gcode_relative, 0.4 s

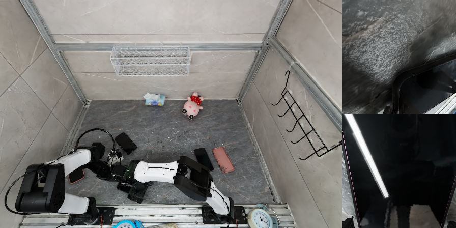R 109 81 21, -1 -1 -100, 94 -33 0, 84. L 161 217 23, -17 -51 -84, -27 -80 54, 11. Camera -117 -57 888, 64 -1 -77, -1 -100 0

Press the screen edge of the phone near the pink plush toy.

T1 G91 G1 X0.2 Y1.5 Z9.7 A0.0 B0.0 C0.0 S85.2
T2 G91 G1 X0.0 Y0.0 Z0.0 A0.0 B0.0 C0.0 S10.5
